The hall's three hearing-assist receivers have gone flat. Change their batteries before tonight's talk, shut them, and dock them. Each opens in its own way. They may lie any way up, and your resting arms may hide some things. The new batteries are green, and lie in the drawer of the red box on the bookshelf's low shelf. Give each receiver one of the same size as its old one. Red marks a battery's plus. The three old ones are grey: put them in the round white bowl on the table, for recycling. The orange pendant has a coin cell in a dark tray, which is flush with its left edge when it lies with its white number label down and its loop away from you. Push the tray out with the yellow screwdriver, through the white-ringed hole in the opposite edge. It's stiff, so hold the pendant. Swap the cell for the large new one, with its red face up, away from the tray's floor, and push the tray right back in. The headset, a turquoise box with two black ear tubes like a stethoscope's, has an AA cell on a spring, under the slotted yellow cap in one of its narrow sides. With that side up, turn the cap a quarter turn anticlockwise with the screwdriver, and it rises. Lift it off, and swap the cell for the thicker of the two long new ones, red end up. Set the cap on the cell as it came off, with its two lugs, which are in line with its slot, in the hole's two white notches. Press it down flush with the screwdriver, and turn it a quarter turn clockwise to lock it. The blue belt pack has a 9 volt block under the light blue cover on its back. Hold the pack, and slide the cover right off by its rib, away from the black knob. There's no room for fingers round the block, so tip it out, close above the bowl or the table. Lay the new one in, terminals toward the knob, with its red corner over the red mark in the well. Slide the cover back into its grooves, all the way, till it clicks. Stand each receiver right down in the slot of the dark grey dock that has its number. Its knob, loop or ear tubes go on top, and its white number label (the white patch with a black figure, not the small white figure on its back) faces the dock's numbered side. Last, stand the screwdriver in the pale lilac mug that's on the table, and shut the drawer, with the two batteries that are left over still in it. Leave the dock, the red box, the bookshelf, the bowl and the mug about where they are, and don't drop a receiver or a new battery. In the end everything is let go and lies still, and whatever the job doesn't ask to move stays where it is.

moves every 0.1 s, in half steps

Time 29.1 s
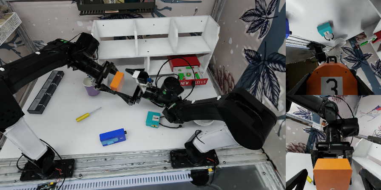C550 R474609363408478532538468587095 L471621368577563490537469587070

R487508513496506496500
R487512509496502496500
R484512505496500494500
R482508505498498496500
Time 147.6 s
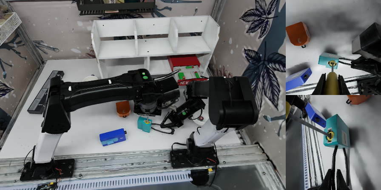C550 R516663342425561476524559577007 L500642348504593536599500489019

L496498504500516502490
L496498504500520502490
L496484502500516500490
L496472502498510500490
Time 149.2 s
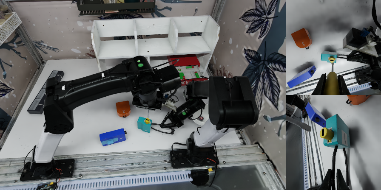C550 R516663342425561476524559577007 L501630347508593535598500479019

L496488506
L498490506
L498492506
L498494504
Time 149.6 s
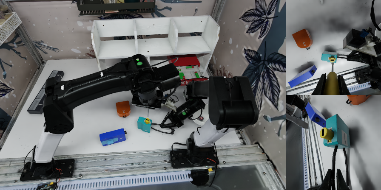C550 R516663342425561476524559577007 L500629348508593535598500479019

L498498504
hold
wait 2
R502500500500500498528 L493500480506514506490
R502500500500500498528 L484502461511528513490
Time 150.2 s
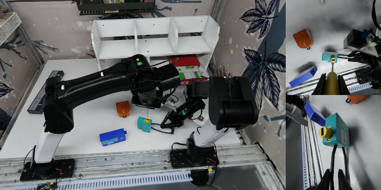C550 R517664343426563477524557578022 L499631348506594535597503477019

R500498498498500500521 L473502448515540519490
R496490498 L475486441519546515490
R506480500496502506500 L479474445521548511490
R516470505496504506500 L479476453523548511490
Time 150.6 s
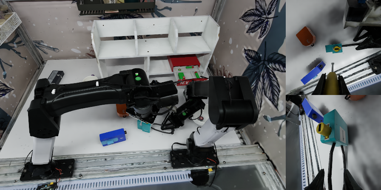C550 R518665342427564476525557578033 L495633338503592538588515456019

R526462509498502506500 L475486453523548513490
R528458510 L473498450523548517490
R514464501500496500500 L471510444521546519490
R498468494502492496500 L471518440521546519490
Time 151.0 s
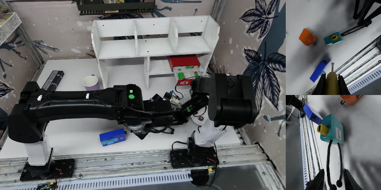C550 R522661345426564478526557578033 L489636328502590544572529437019

R492476492500494496500 L482508461517532511490
R480466497509494486500 L482512461516530509490
R472460502511494479500 L482516457516528509490
R472458506513496479500 L476518461514526509490
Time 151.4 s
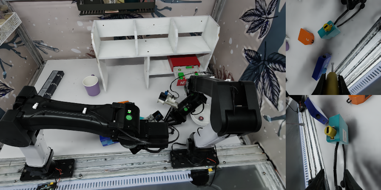C550 R518658343433570477524551583033 L486641320501588548557539428019

R473460515515500475500 L477524449513530511490
R473466517514504473500 L477528449513530511490
R473470517515504475500 L478520457512526509490
R471468520519504473500 L487506473510518505490
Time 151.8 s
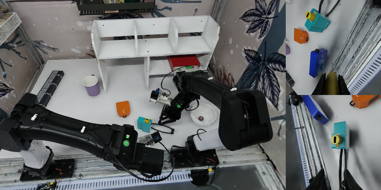C550 R514654343444580479526541587033 L482647311501586551542546421019

R469470522524504467500 L496492494506508496490
R463472524528502463500 L498488504506504494490
R462474528532504464500 L498488504506502494490
R478480529525508475500 L496488504506502496490
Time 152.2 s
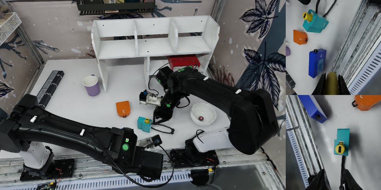C550 R508652343461591485526527593033 L482648311502586551540546421019

R480486529523510477500 L496486504506500496490
R481490527523508479500 L496488504
R473490523523504479500 L496492502
R477486523519504489500 L496498500
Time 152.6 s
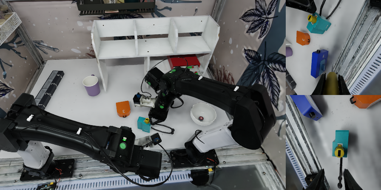C550 R506652343474596491528516595033 L482646311503585553541547422019

R479484527519506491500
R477484525519504491500
R471484520521500489500
R471486518521500489500
